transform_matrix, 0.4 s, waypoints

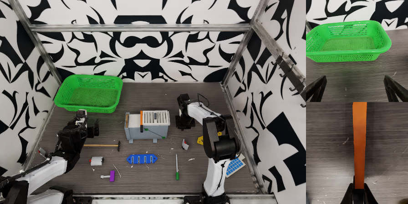R 379 -237 26, 12 -1 -99, 1 -100 2, 13. L 356 259 141, 95 -1 -31, -4 -99 -10, 90. Camera -108 -57 884, 62 -1 -79, -1 -100 1
right matrix: 0.992 0.013 0.124 0.379 0.015 -1.000 -0.014 -0.237 0.124 0.016 -0.992 0.026; gripper: 0.013
left matrix: 0.308 -0.039 0.951 0.356 -0.105 -0.994 -0.007 0.259 0.946 -0.097 -0.310 0.141; gripper: 0.090

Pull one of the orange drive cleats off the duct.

right matrix: 0.995 0.019 0.101 0.380 0.020 -1.000 -0.004 -0.239 0.101 0.006 -0.995 0.018; gripper: 0.000
